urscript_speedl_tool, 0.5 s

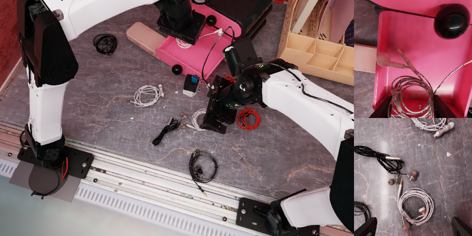R 84 630 297, -45 89 12, 28 2 96, 89. L 23 550 476, 14 96 25, 87 -1 -48, 48. Camera 704, 0 92 40, 100 0 0

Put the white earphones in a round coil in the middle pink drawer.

speedl(in_tool([-0.001, -0.001, 0.001, 0.00, 0.01, 0.00]), a=5) # right
rq_move(0) # right
speedl(in_tool([0.000, 0.000, 0.000, 0.00, 0.00, 0.00]), a=5) # left
rq_move(166) # left
